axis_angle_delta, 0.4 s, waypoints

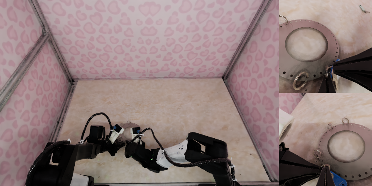R 234 127 44, 69 50 -52, 32 -86 -40, 2. L 232 156 23, 30 -72 -62, -73 -60 34, 2. Camera -123 56 879, 64 1 -77, -1 -100 -1

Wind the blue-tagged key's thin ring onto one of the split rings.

right position: 0.3 -0.6 -0.3; rotation: -0.29 0.16 -0.94 0.5; gripper: 0.0
left position: 0.1 0.0 0.1; rotation: -0.78 -0.50 0.37 3.9; gripper: 0.0
